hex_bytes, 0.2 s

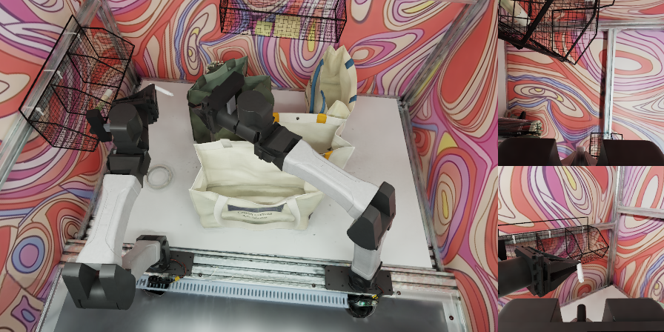R -124 596 486, -82 5 57, 57 0 82, 9. L -248 597 557, -20 8 98, 1 -100 9, 8. Camera 961, 1 88 48, 100 -1 0

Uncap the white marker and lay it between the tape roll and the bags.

7F77FD7B8800800800FFF83A7FA83E80780F801FFF
